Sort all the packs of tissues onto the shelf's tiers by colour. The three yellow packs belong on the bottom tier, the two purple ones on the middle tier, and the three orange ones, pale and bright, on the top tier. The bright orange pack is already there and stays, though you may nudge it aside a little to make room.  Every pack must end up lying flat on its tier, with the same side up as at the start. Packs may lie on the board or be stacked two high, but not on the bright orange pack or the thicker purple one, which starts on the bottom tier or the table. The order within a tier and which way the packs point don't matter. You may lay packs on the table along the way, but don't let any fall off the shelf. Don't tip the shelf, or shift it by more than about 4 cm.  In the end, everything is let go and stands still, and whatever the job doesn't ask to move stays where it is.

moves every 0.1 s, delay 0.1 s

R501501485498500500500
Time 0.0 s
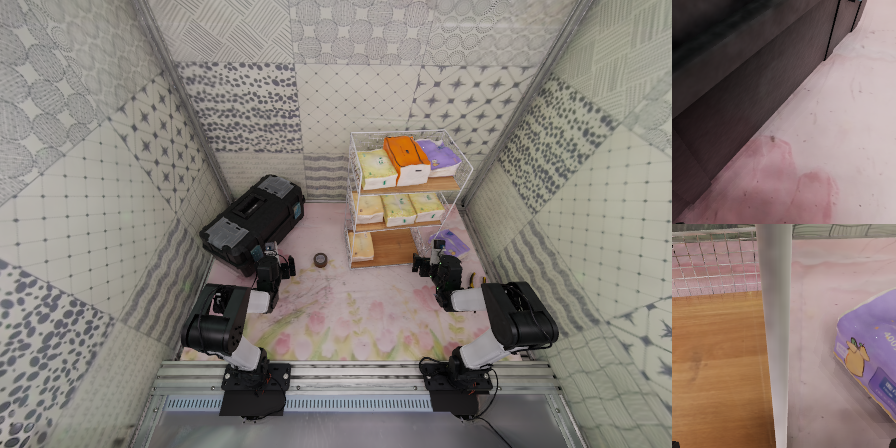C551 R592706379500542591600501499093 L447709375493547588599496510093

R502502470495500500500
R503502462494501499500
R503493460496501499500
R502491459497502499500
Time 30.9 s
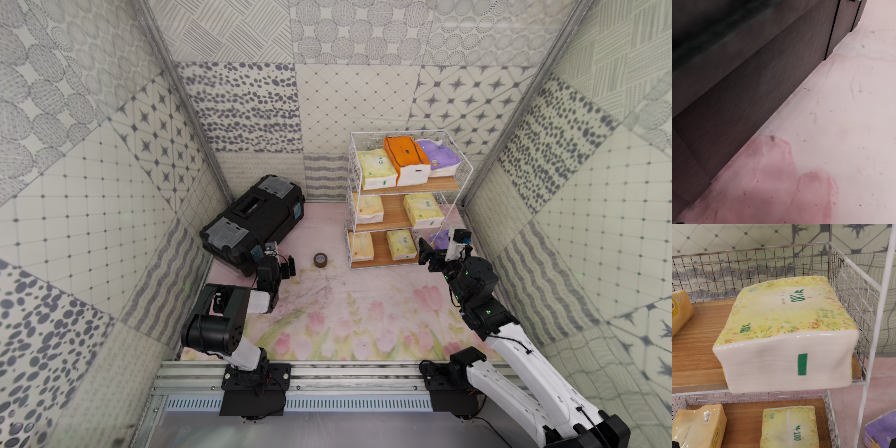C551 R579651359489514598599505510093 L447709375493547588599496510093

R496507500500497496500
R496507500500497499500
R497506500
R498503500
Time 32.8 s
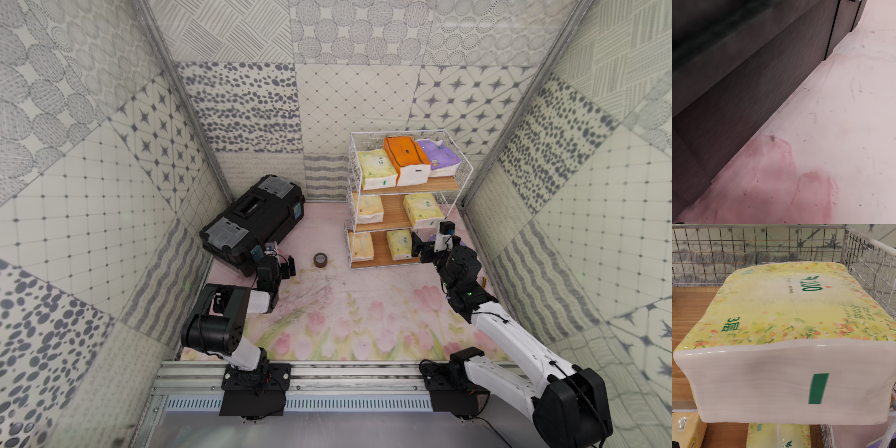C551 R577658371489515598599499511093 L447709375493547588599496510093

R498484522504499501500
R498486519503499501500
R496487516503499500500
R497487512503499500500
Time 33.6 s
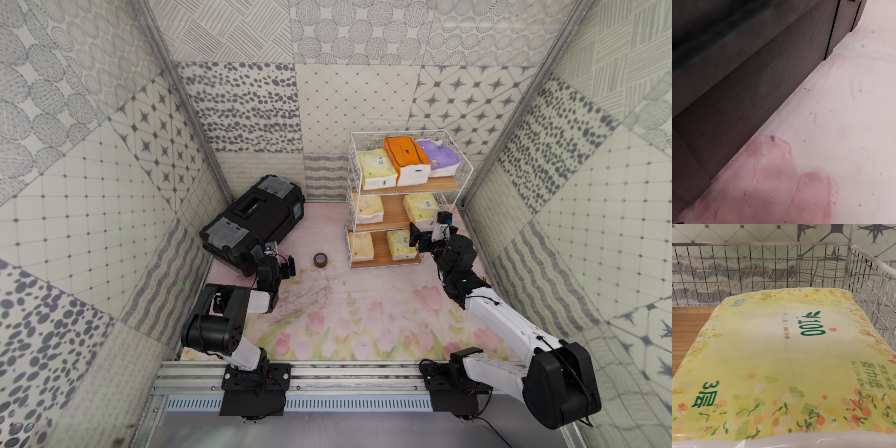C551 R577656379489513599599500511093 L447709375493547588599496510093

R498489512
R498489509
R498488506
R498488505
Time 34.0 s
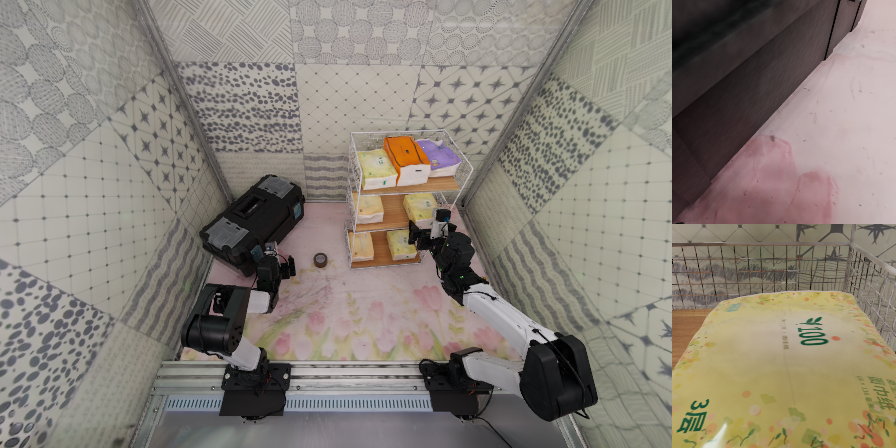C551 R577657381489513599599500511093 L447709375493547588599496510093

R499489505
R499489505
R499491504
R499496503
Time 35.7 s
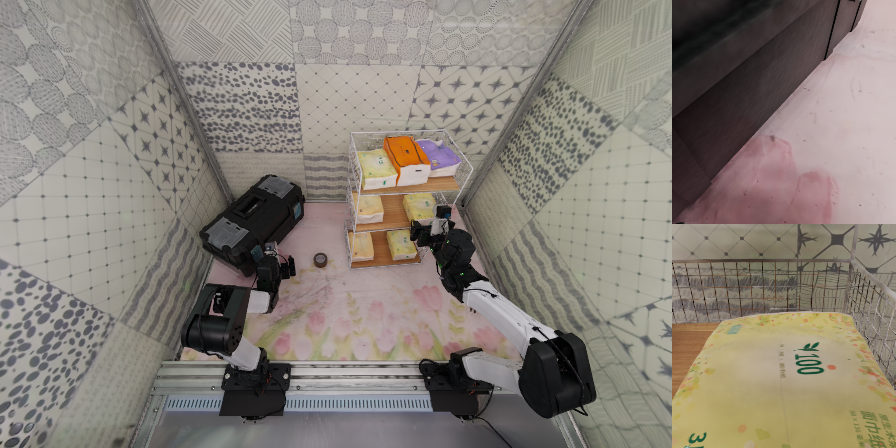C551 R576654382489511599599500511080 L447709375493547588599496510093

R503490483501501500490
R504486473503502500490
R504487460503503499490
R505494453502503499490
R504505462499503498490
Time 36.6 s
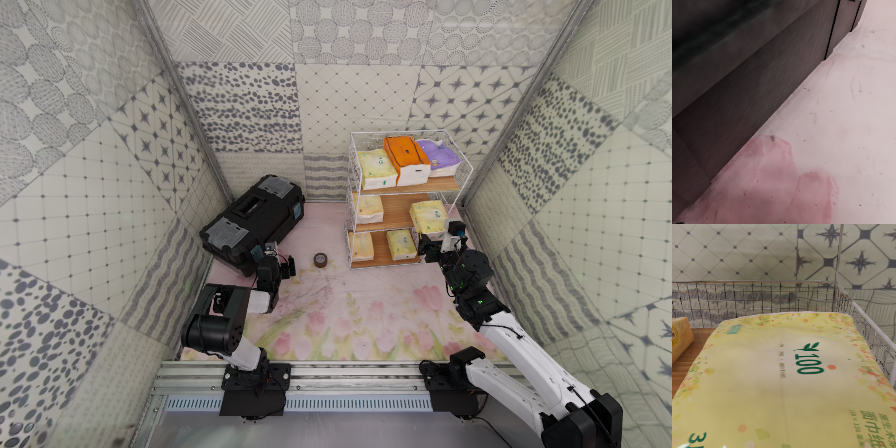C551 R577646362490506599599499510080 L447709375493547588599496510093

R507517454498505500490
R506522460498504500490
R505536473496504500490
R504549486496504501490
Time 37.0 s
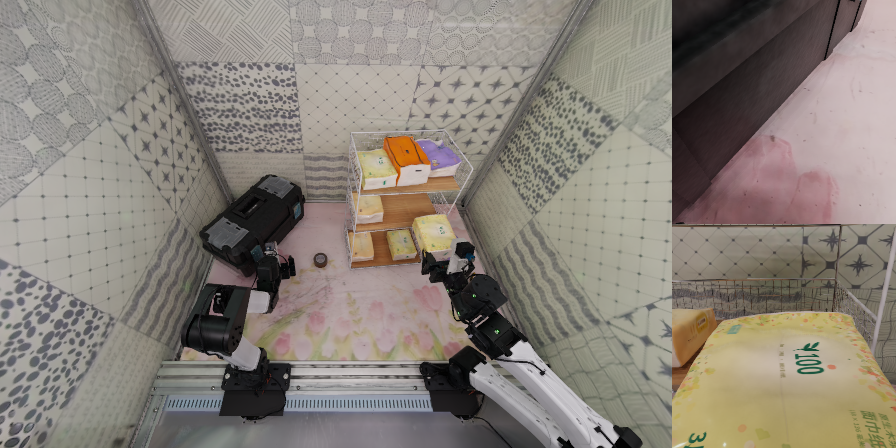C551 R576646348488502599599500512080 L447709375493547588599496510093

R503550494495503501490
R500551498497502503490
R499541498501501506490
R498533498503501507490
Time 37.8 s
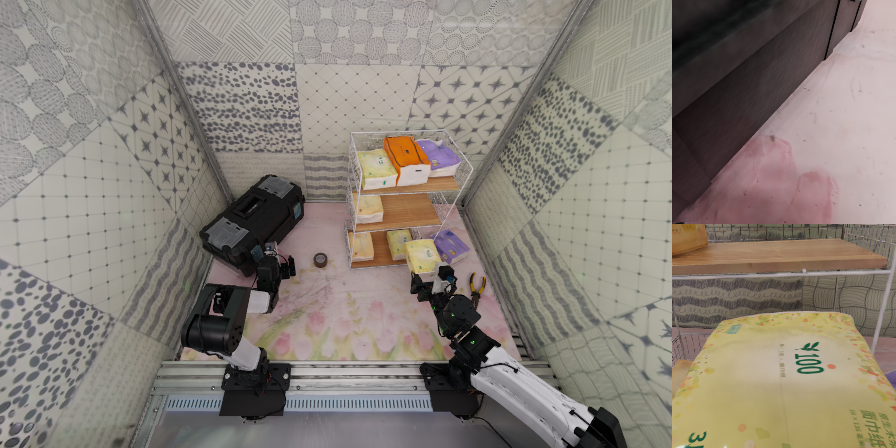C551 R575677348489510599599500511080 L447709375493547588599496510093

R493494535514497508490
R493486534516497508490
R493482533516497507490
R494482536514498506490
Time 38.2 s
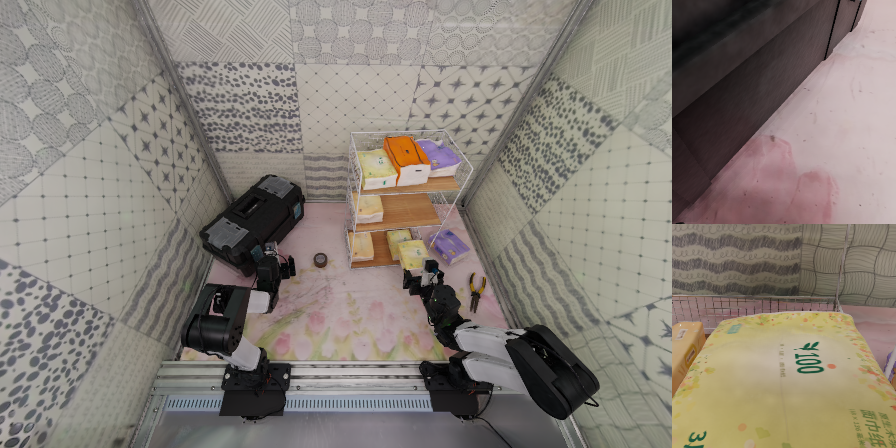C551 R574691360490516598599498510080 L447709375493547588599496510093

R495481529512499505490
R496487528510499503490
R496496529507499502490
R498507535504500501490
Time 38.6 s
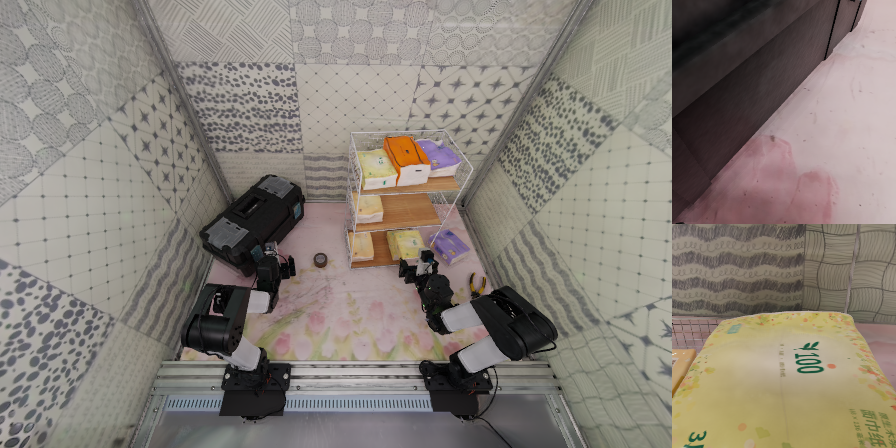C551 R573691371490511599599500510080 L447709375493547588599496510093

R498505525
R498506524503500500490
R498508526
R499507522
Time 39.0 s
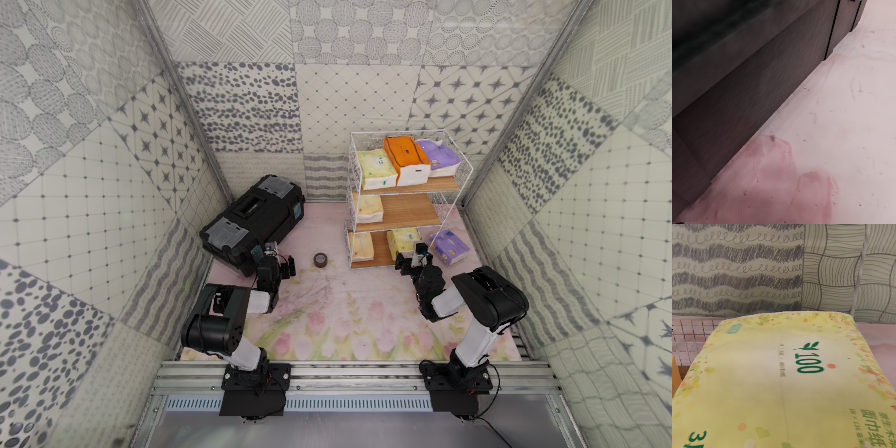C551 R572696381490511599600500510080 L447709375493547588599496510093

R500511519501501500490
R500510516501501500490
R499505513
R501504506
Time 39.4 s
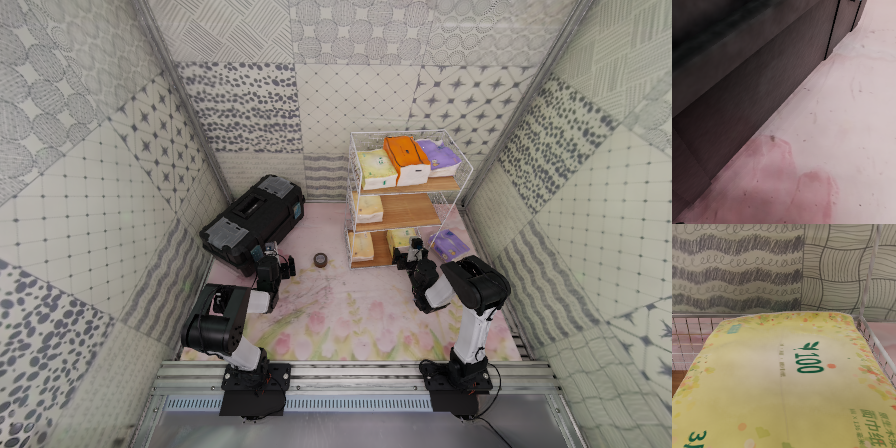C551 R571701389491512599600499509080 L447709375493547588599496510093

R502500498
R502500497500500500514
R502500497500500500513
R502500497500500500512
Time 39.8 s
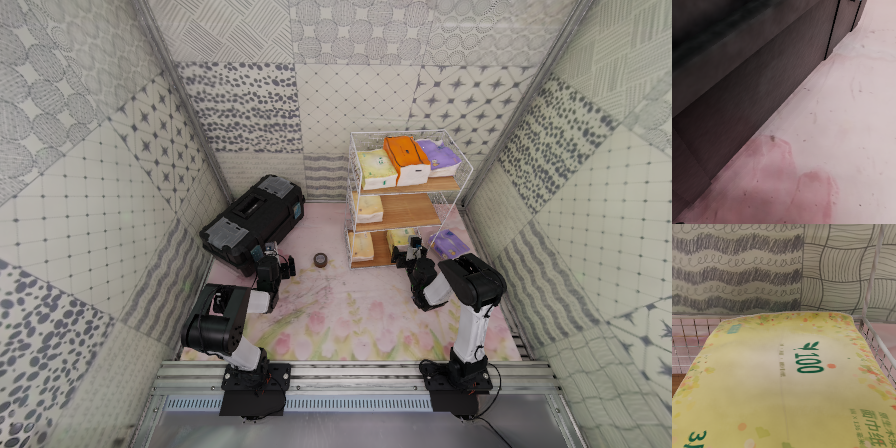C551 R571701390492511599600499509086 L447709375493547588599496510093

R501501497
R501502496
R501504496
R502502490499500500500
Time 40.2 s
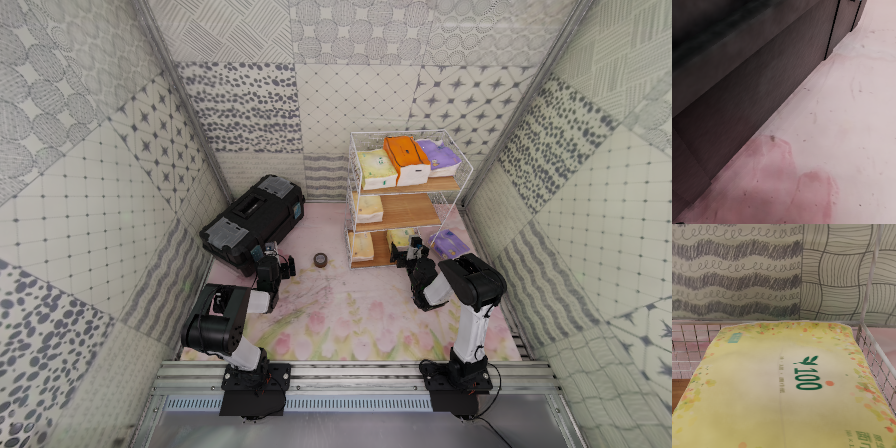C551 R572701390492510599600500509092 L447709375493547588599496510093

R503499484
R502497487
R500491488
R500488489504501501500
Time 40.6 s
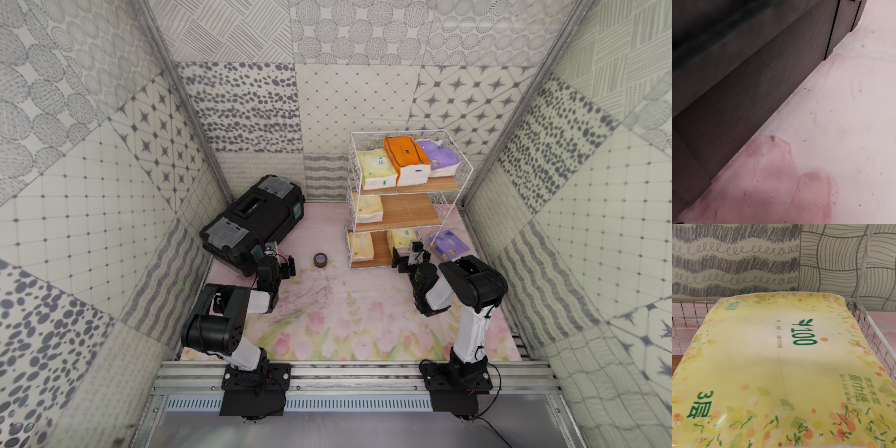C551 R573703386492513599600499509092 L447709375493547588599496510093

R500490487503501501500
R499491491
R498490493
R499490493
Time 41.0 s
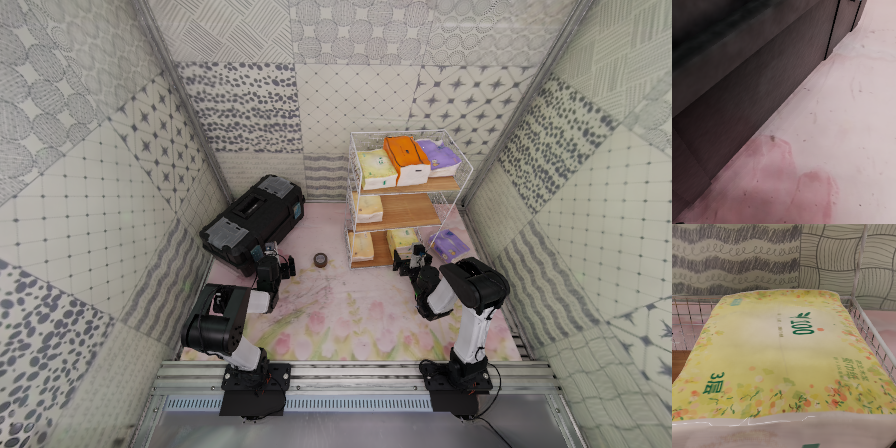C551 R573703382491513599600499509092 L447709375493547588599496510093

R500491491
R500492490
R499492491
R499492494
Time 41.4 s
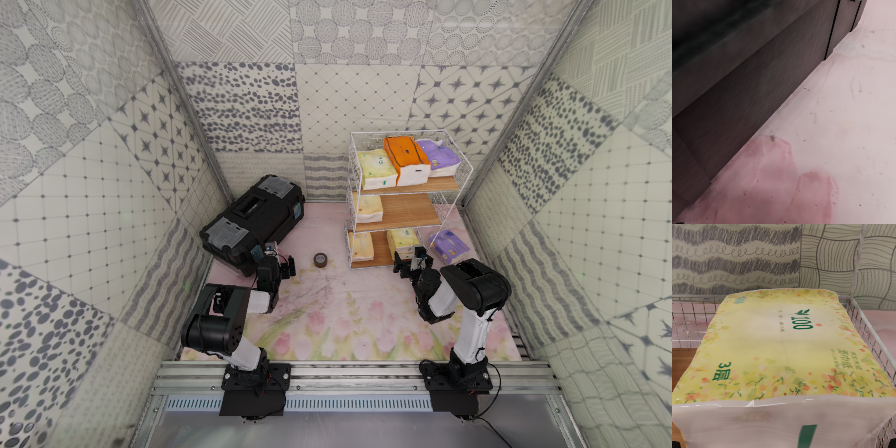C551 R573703380491513599600499510092 L447709375493547588599496510093

R499492497
R500492499
R500492499
R500492499
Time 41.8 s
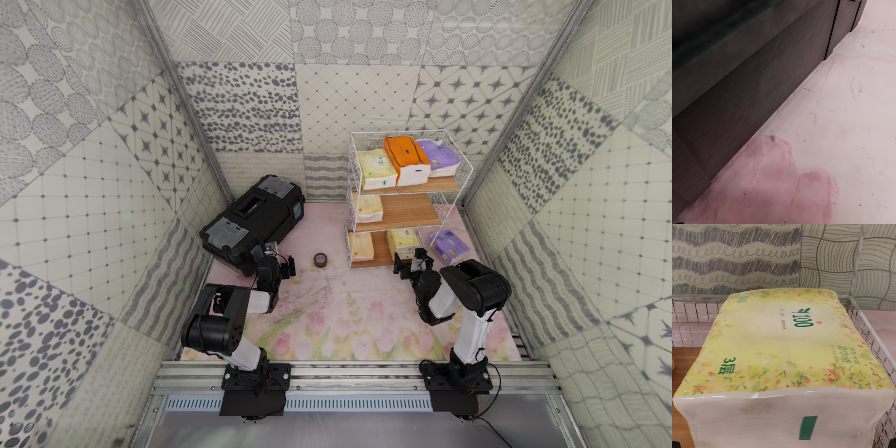C551 R573702379491512599600499509092 L447709375493547588599496510093

R500493499
R499495499
hold
hold
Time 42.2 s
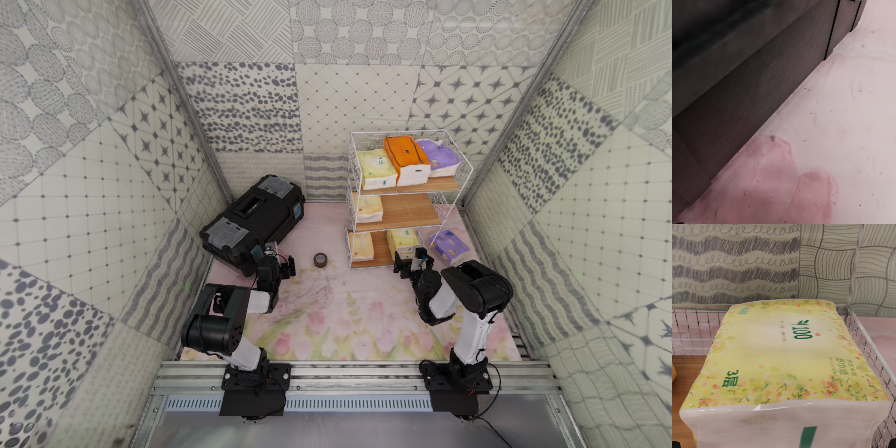C551 R573700379491510599600499509092 L447709375493547588599496510093

hold
hold
hold
hold
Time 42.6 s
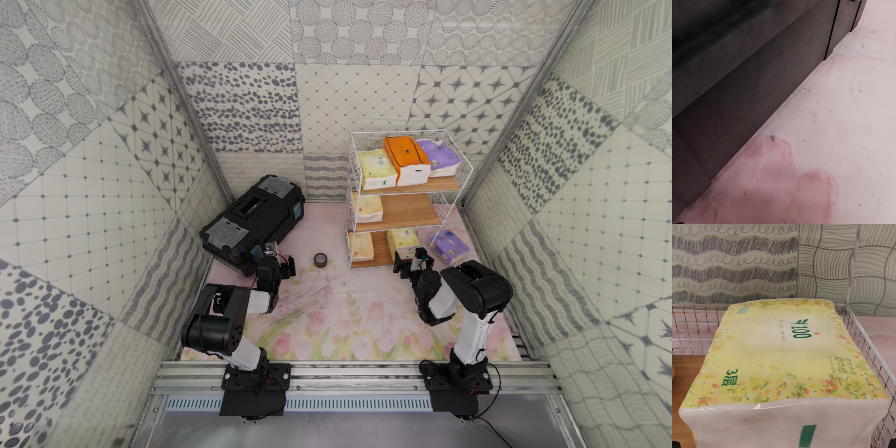C551 R573700379492510599600499508092 L447709375493547588599496510093

R503502486496500500500
R506503471493501499500
R507505464492502499500
R506504462490502501500
R506507461487502502500
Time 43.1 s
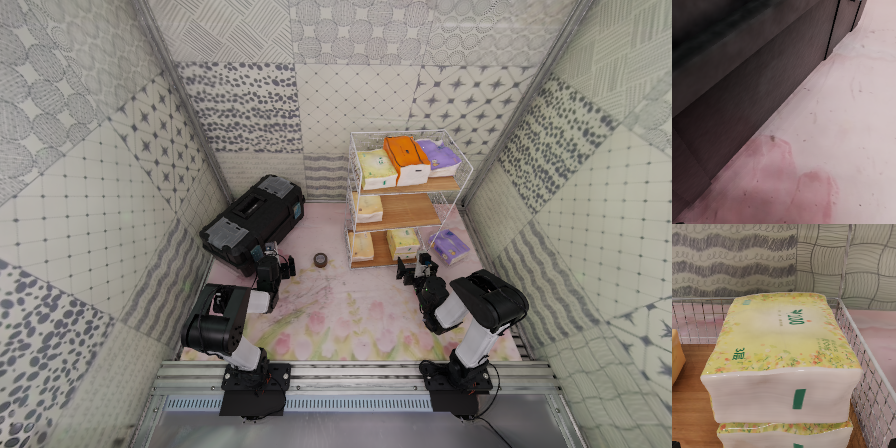C551 R574698370492513599600499508092 L447709375493547588599496510093

R506508466487501502500
R506495478488502510500
R505489488486503516500
R504474493487503521500
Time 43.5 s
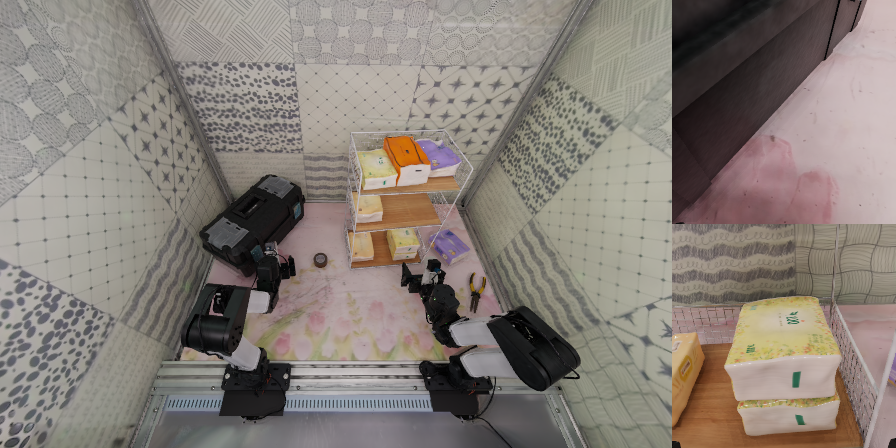C551 R576691360491514599599508507092 L447709375493547588599496510093

R503462498490503524500
R502463500489502524500
R502466501487502525500
R502463502488501525500
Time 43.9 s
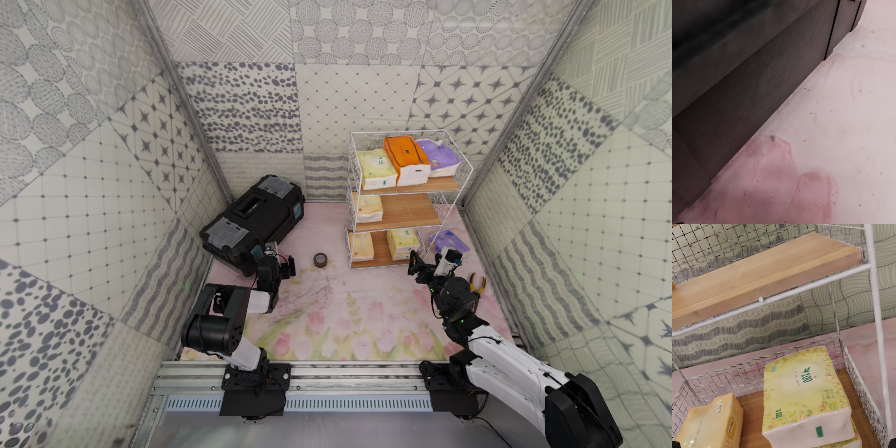C551 R577670359492509599594533505092 L447709375493547588599496510093

R502457504490501527500
R502453505491501528500
R502451506491501528500
R501449508492500529500
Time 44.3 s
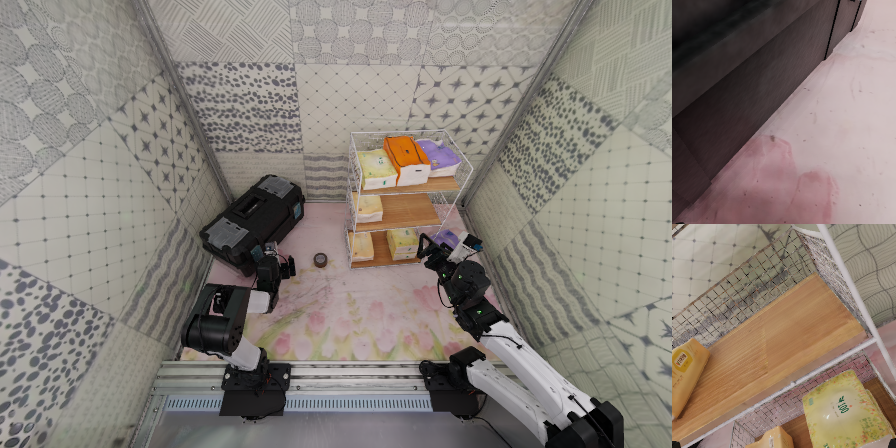C551 R578652360492510599582558501092 L447709375493547588599496510093

R501451510491500529500
R501453512491500529500
R500452513491500529500
R501447513494500526500
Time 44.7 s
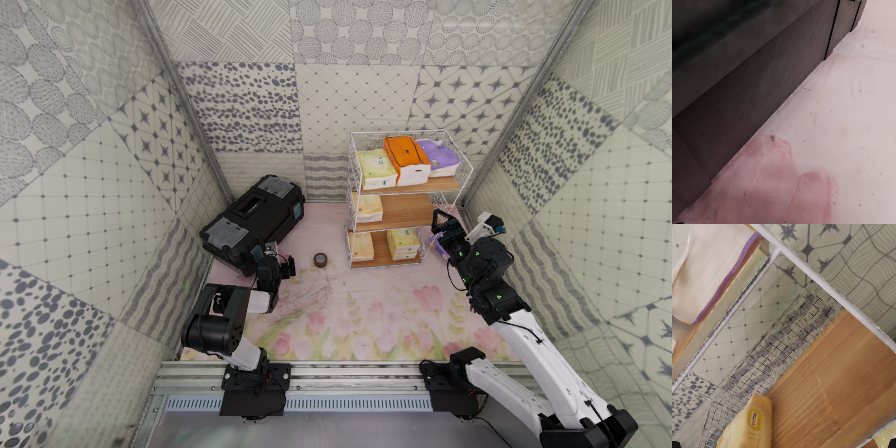C551 R580631363491509599561579498092 L447709375493547588599496510093

R502442514497500524500
R502463510497499516500
R500485507496499509500
R498506504492499527500
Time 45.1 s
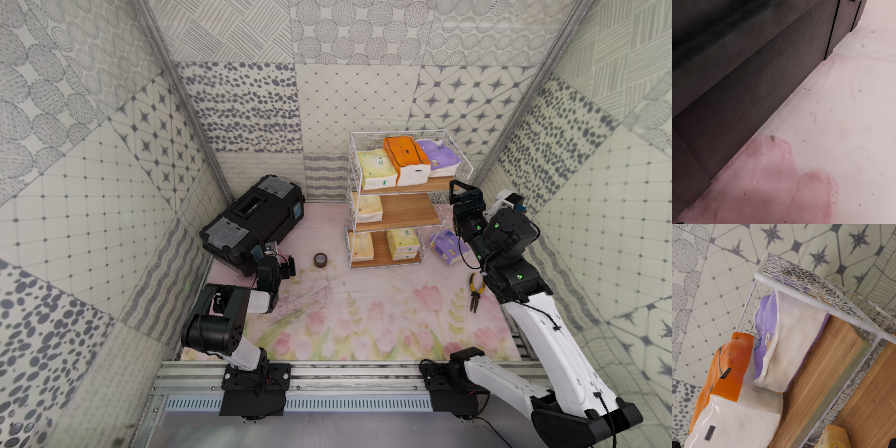C551 R581612367492504600542591500092 L447709375493547588599496510093

R497509505490500547500
R497505504492500542500
R498503504495500528500
R498501504497499514500
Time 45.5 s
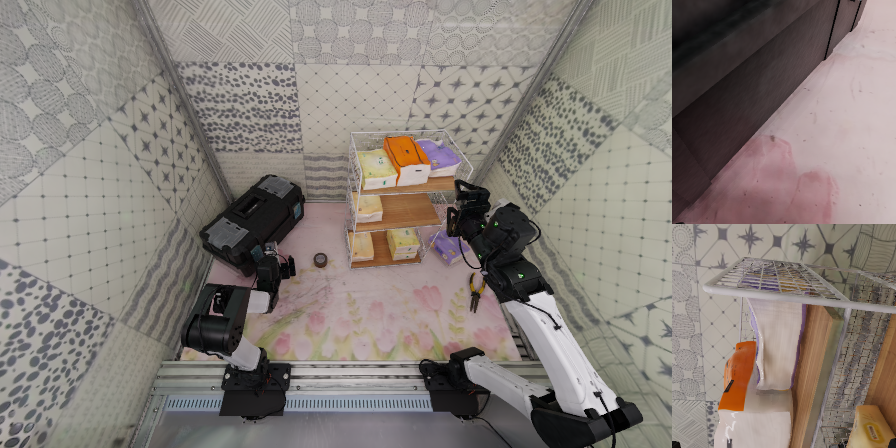C551 R581613367491508599510599493092 L447709375493547588599496510093

R498500504498499507500
R498500504498499504500
R499500504
R499500503
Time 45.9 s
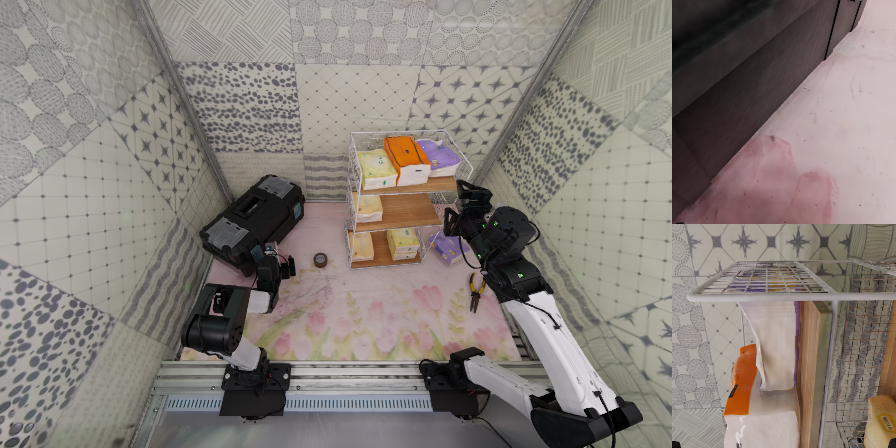C551 R581614367491508599501600492092 L447709375493547588599496510093

R500499502
hold
hold
hold
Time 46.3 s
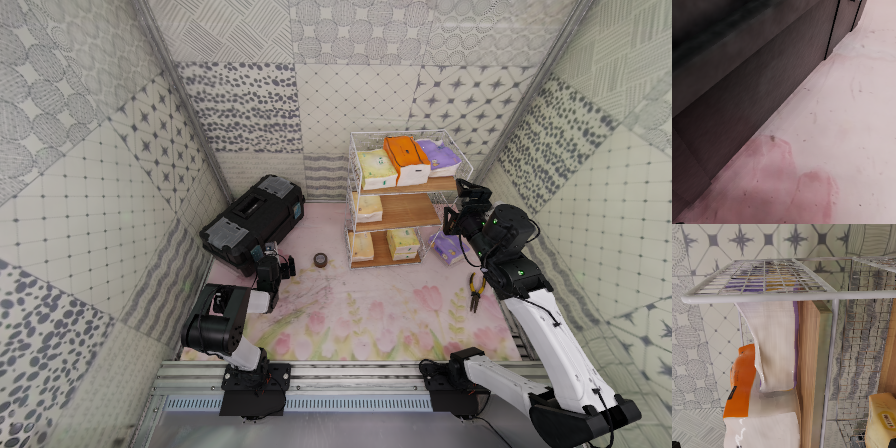C551 R581614368490509599500600491092 L447709375493547588599496510093

hold
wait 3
R498498513
R496496527501499499500
R495497538
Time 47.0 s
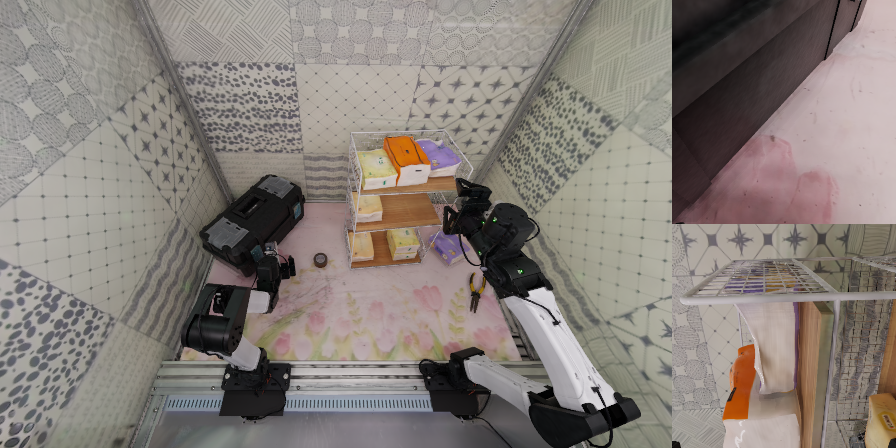C551 R581614370490510599500600490092 L447709375493547588599496510093

R494499542
R494496540
R494492539503499500500
R495491539503500500500
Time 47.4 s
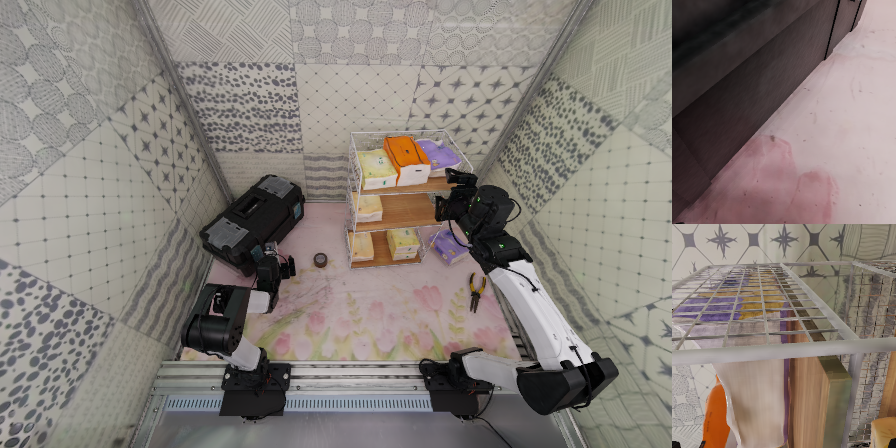C551 R579617384490514599501599486092 L447709375493547588599496510093

R496494539502500500500
R497506529497500499500
R499516519493500499500
R499520507491500499500
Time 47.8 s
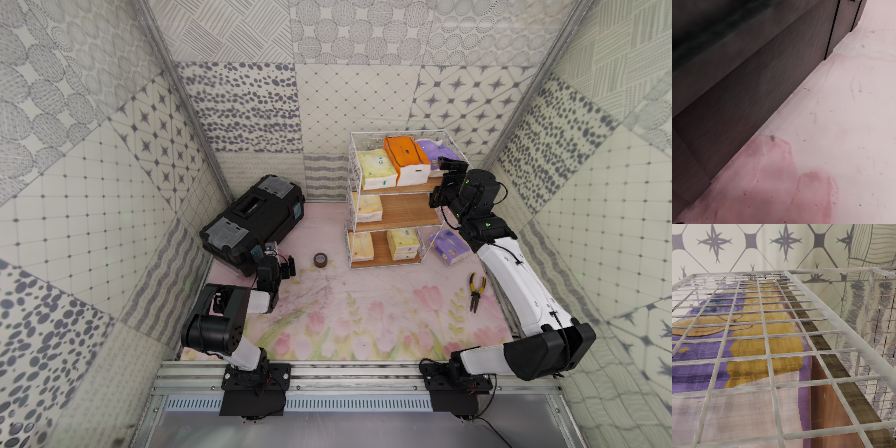C551 R578617395490516598501599485092 L447709375493547588599496510093

R500521501490500499500
R500517499492500499500
R500514500494500499500
R497513495495500500500
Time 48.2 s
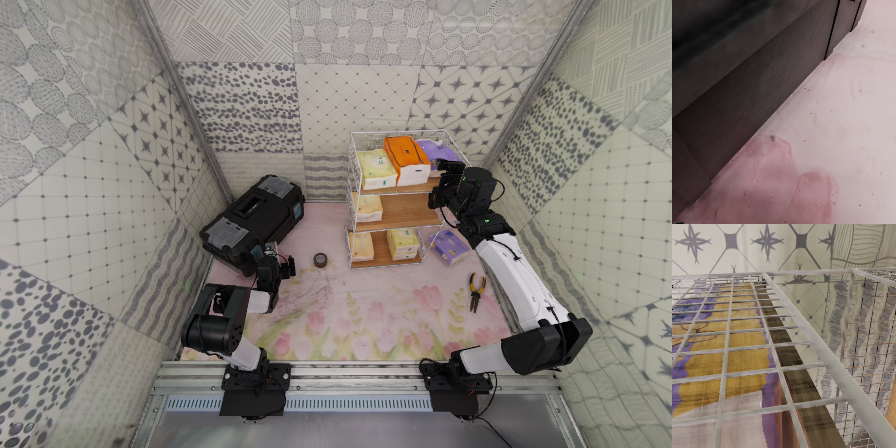C551 R578620396490521597502598479092 L447709375493547588599496510093

R495513491496501500500
R495512484497500500500
R497512477
R498512472498500500500
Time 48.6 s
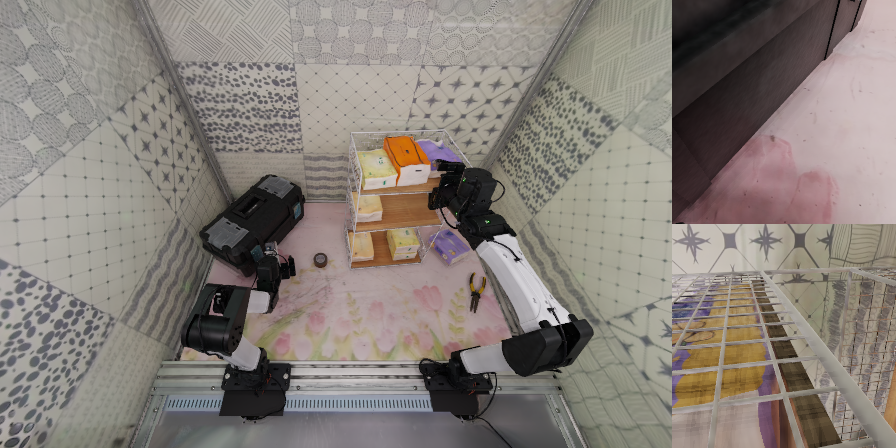C551 R578620395490521597502598479092 L447709375493547588599496510093

R499513471499500500500
R500513473
R501513474499501500500
R501513475
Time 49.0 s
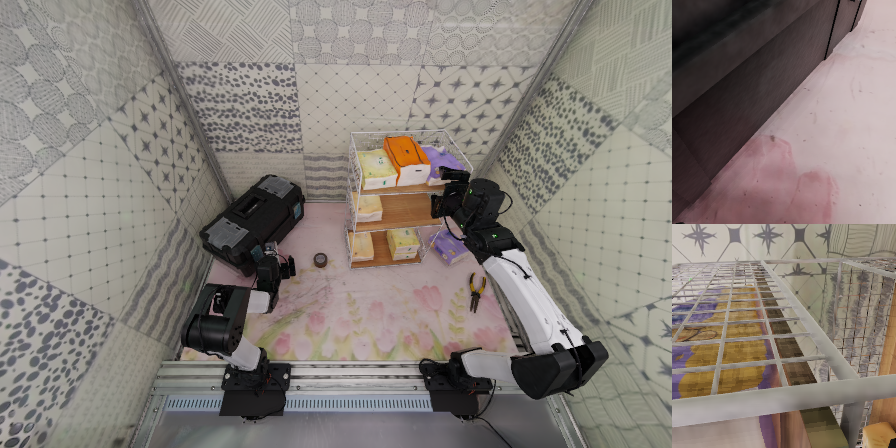C551 R578620386489519598502598481092 L447709375493547588599496510093

R501514475499502500500
R501513475499502500500
R501514475500502500500
R501513475
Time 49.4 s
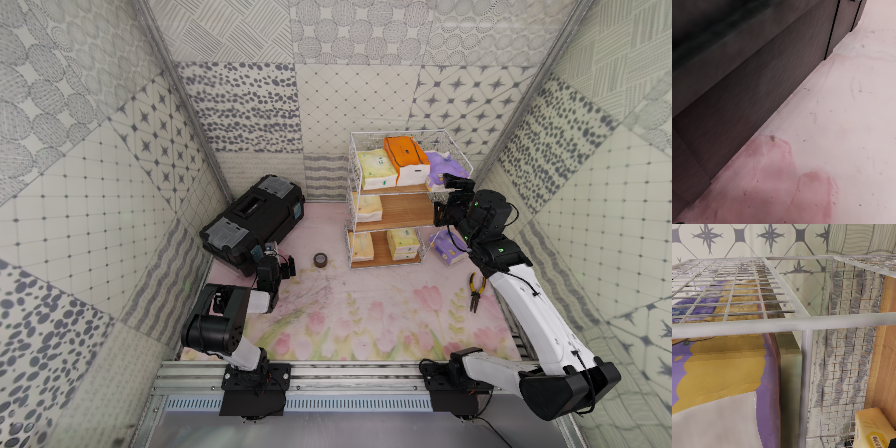C551 R579620379489516598502599484092 L447709375493547588599496510093

R502512475500501500500
R501506484501501500500
R500500492502501500500
R499495499503501500500
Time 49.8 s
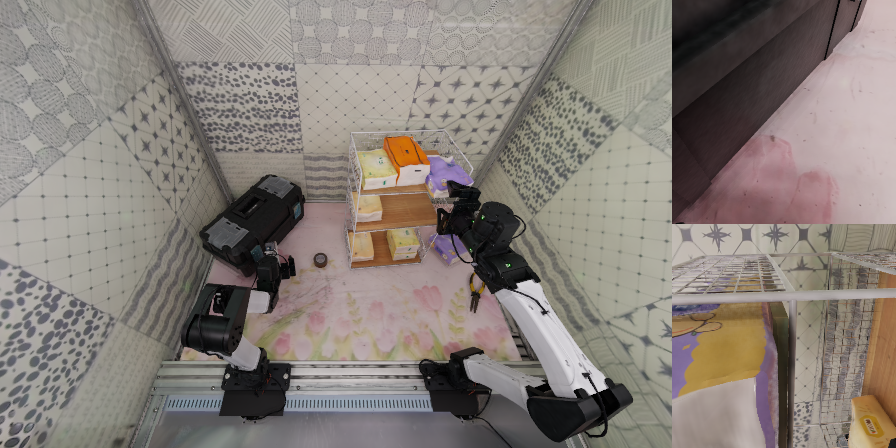C551 R579620372489513598501599487092 L447709375493547588599496510093

R498491501504500500500
R501484506505501500500
R504478510506501500500
R503480509506501500500
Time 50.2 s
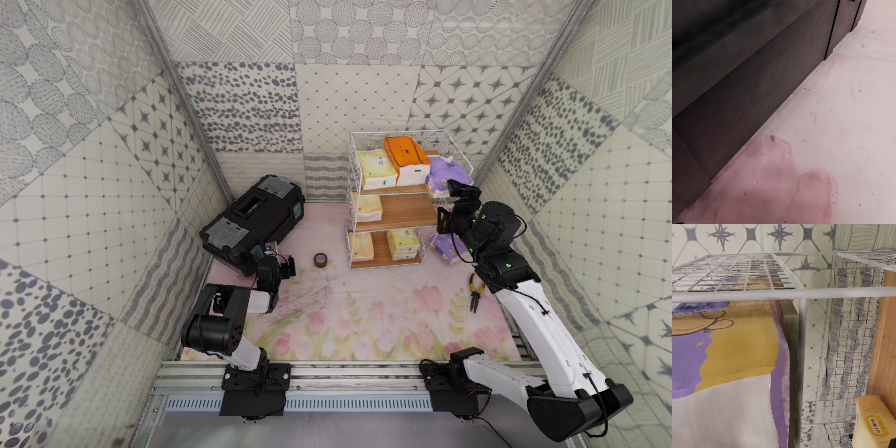C551 R579618373489512599501599488092 L447709375493547588599496510093

R502487505505500500500
R500493501503500500500
R499495500
R499495500
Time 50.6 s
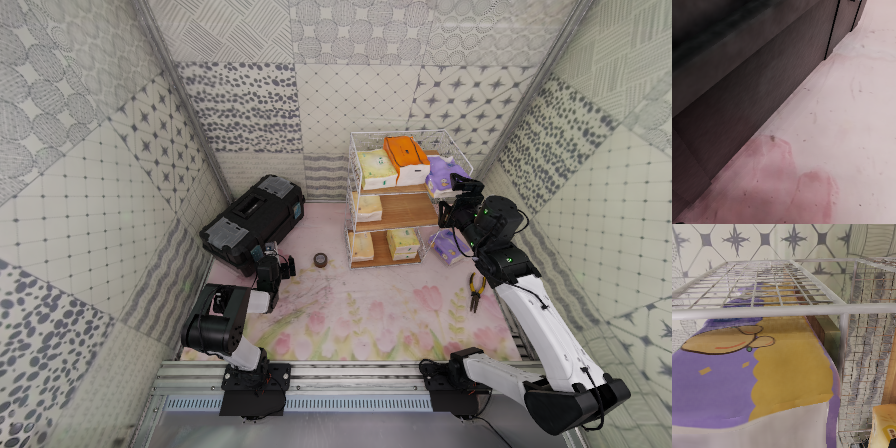C551 R580615375490510599500600490092 L447709375493547588599496510093

R499495500
R500495500
R500496500
R500497500
hold
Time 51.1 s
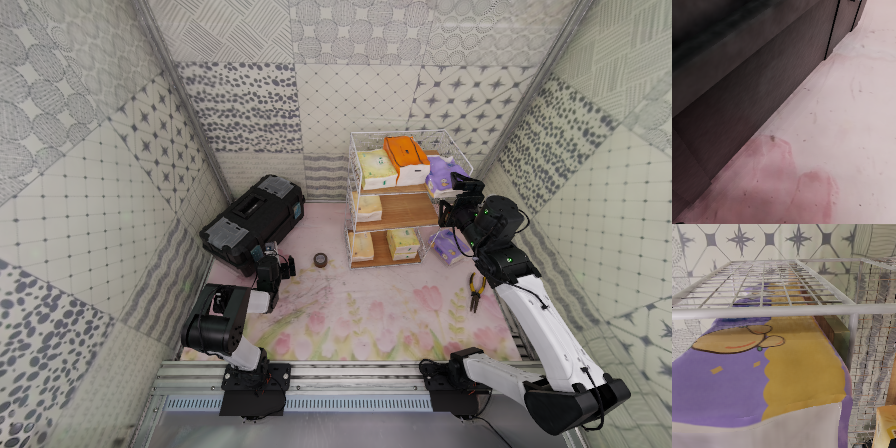C551 R580614375490508599500600492092 L447709375493547588599496510093

hold
hold
hold
hold
R500501500500499500460
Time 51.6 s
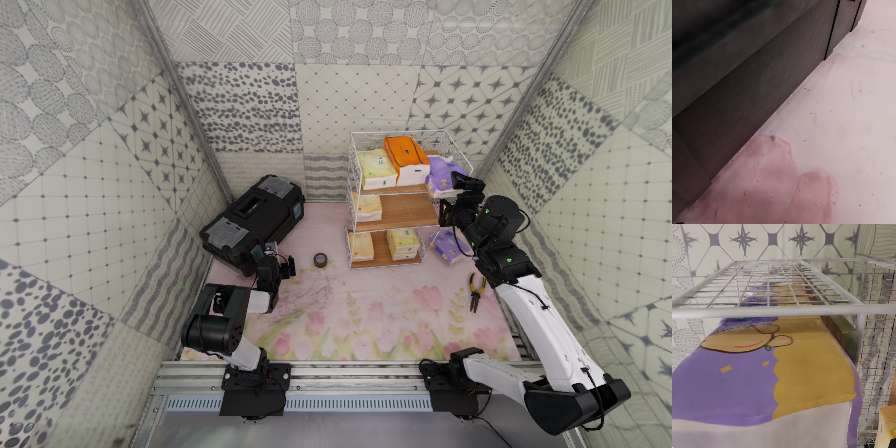C551 R580613375490508599501600493092 L447709375493547588599496510093

R500501500500500500460
R499501500500500500460
R500501500500500500460
R500501500500500500460
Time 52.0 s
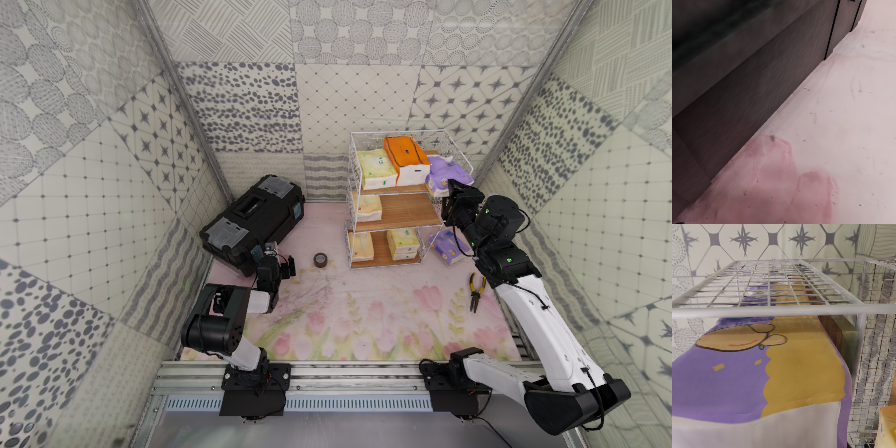C551 R580613375490507599501600493040 L447709375493547588599496510093

R500501500500500500466
R499501500500500500466
R500501500500500500466
R502498497498500499490
R503495494496501499490
R504493479496502499490
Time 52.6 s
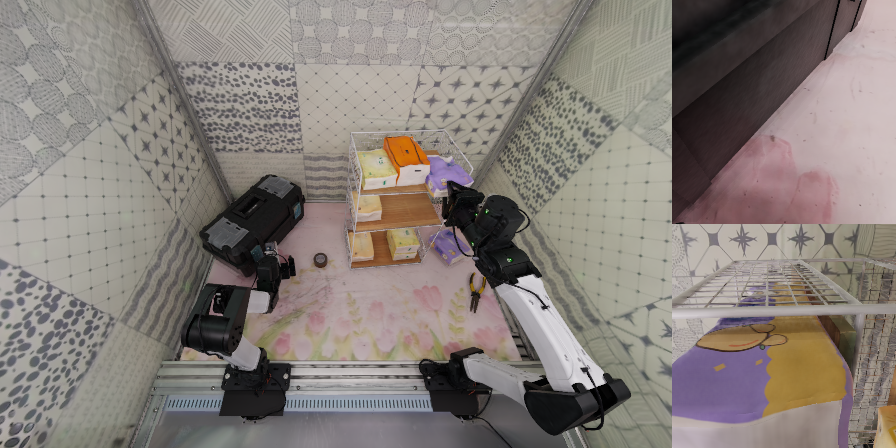C551 R580614375490509599501600492034 L447709375493547588599496510093

R505490465498502499490
R507493462498502499490
R509492455500503499490
R510495455499504499490
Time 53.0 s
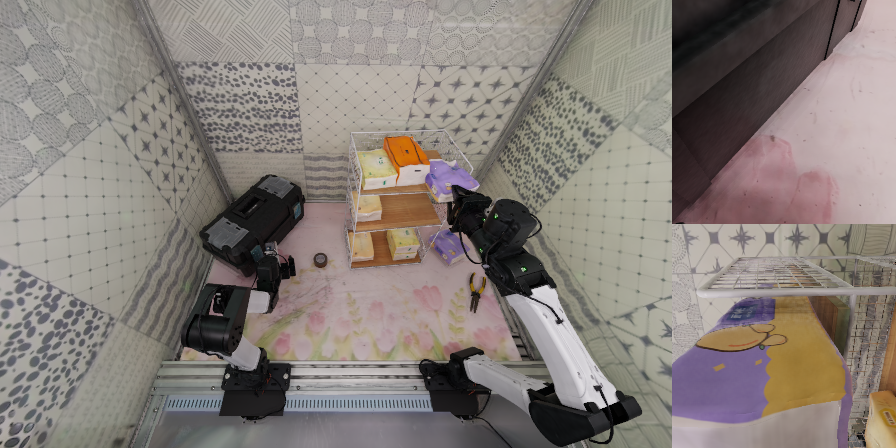C551 R581611366490510599502599490034 L447709375493547588599496510093

R508500459498504499490
R509502459498505499490
R510502459499505499490
R511502461499506500490
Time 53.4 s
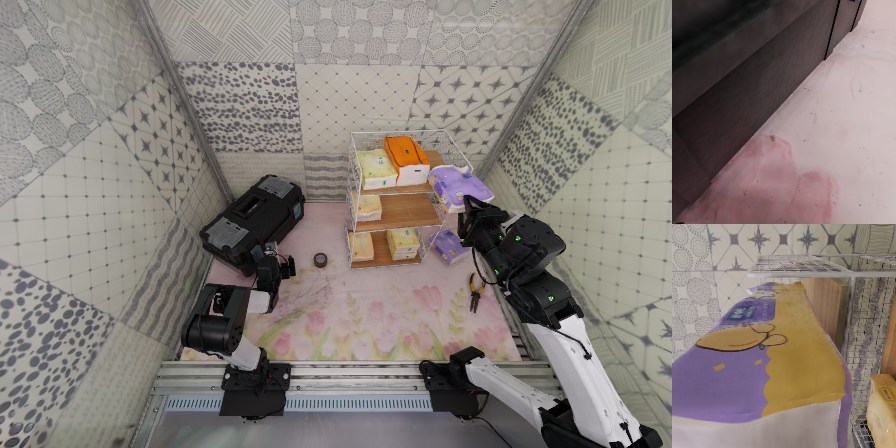C551 R581607353490507599501600493034 L447709375493547588599496510093

R508516465500505501490
R505531470501503502490
R504534481500503502490
R503534491501503503490
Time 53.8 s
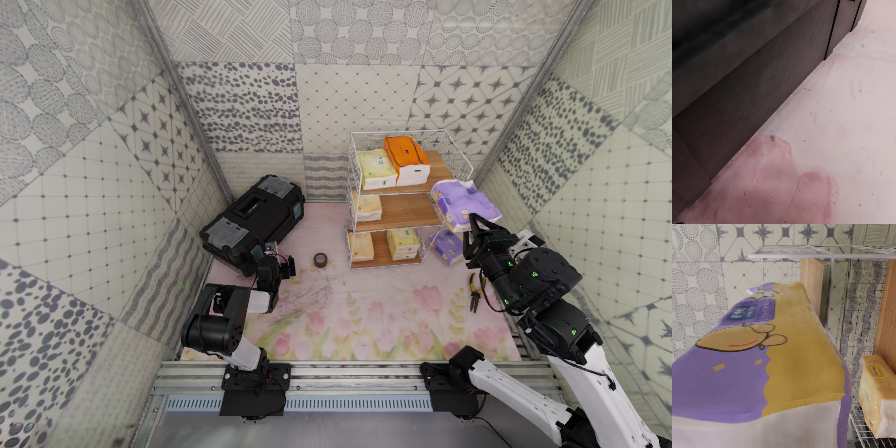C551 R581611340488505599501600495034 L447709375493547588599496510093

R501530498502503504490
R496541501502501504490
R494542501502499504490
R494538501503498505490
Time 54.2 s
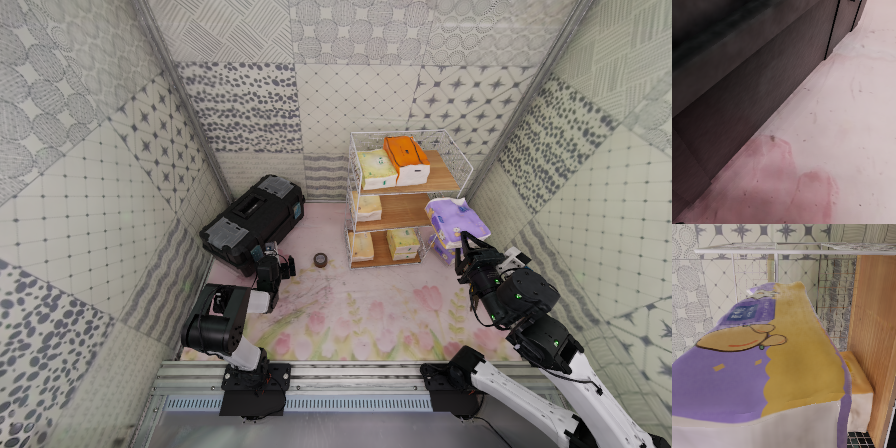C551 R580624339488505599502600495034 L447709375493547588599496510093

R493534501504498506490
R491528512505497505490
R489524523505496505490
R490514525505496504490
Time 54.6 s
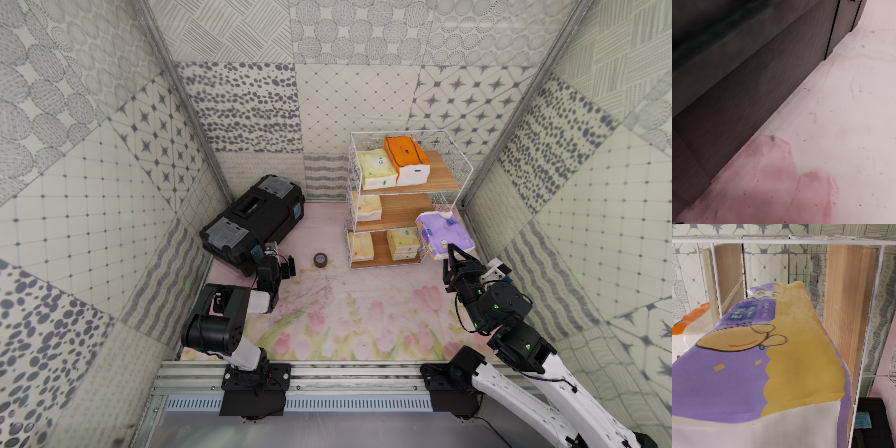C551 R578638341488505599501600496034 L447709375493547588599496510093

R490507531504496504490
R489502535504496503490
R491499532505496503490
R493501534504497502490
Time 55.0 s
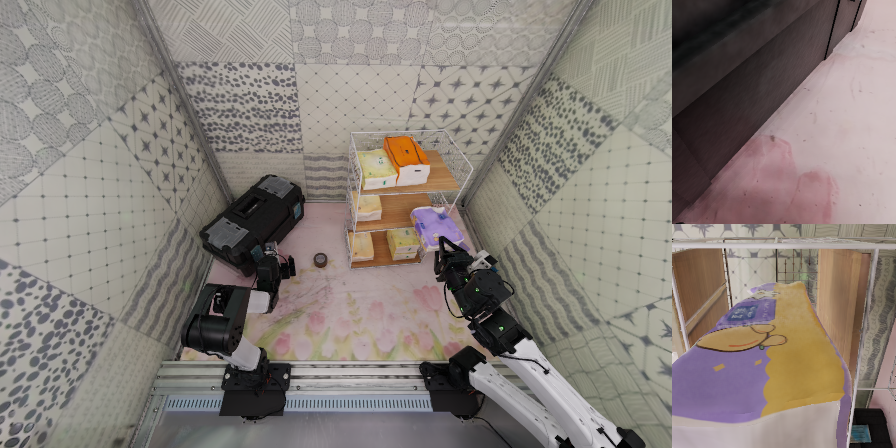C551 R577643352488505599501600495034 L447709375493547588599496510093

R493501535504497502490
R495498530505498502490
R495498532505499502490
R496496533505499502490
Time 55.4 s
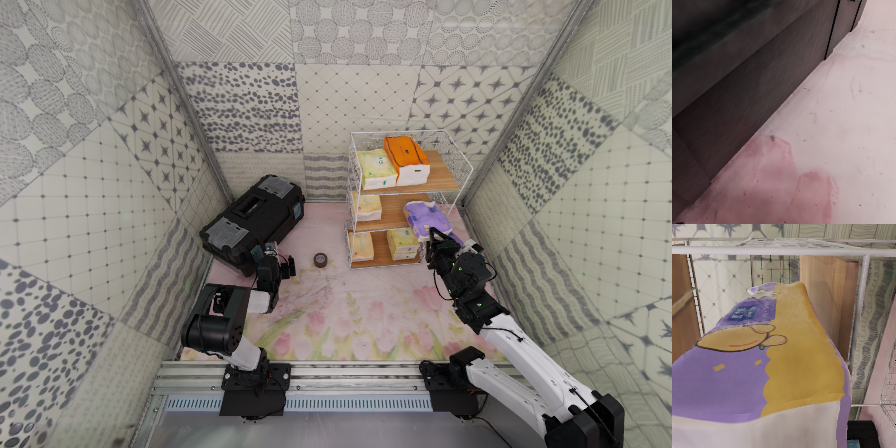C551 R576649364488509599502600492034 L447709375493547588599496510093

R498493528505500502490
R499499520504500502490
R500503512503500501490
R501502507
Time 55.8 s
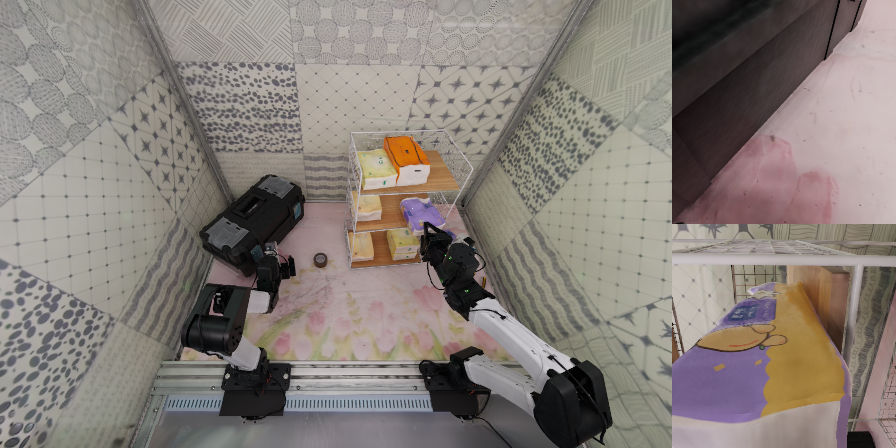C551 R575653372489510599502600491034 L447709375493547588599496510093

R501502504
R501501500501500501540
R500501500501500501540
R500502500500500501540
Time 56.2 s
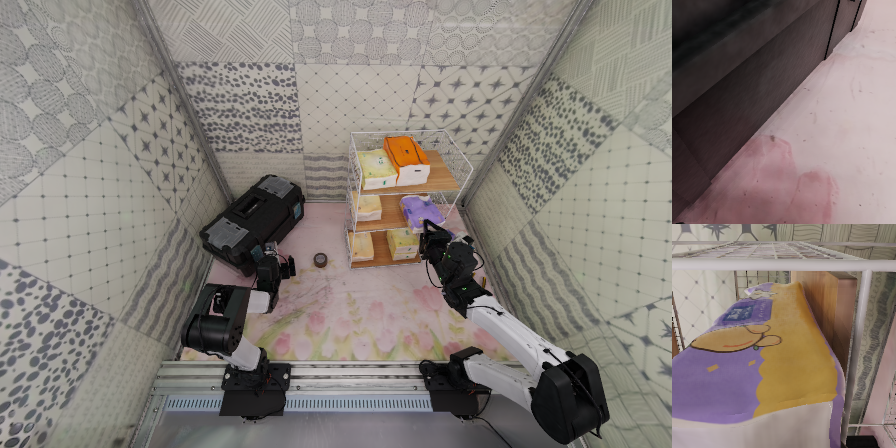C551 R575653374489508599501600492056 L447709375493547588599496510093

R501505500499500500521
R501507499498500500516
R500507499498500500507
R500506499
